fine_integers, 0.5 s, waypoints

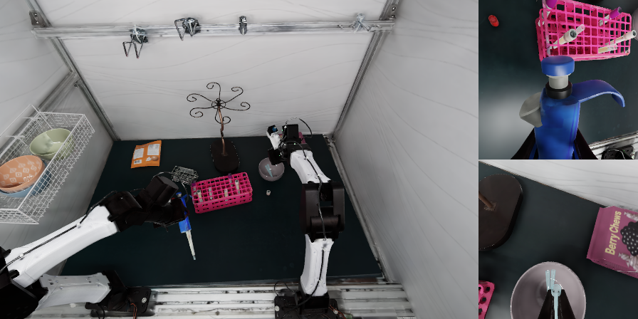R 545 -211 134, 60 29 -74, 46 -89 3, 7. L 230 110 168, 39 -30 -87, 19 -90 40, 32. Camera -112 -110 876, 64 5 -77, 6 -100 -1
54524,-21130,13410,-27254,-6773,-10560,652,23032,11032,16778,27023,3748,5024,3206

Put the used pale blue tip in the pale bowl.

54891,-21189,5417,-27797,-6254,-9526,0,20721,13176,10033,28550,11308,371,0
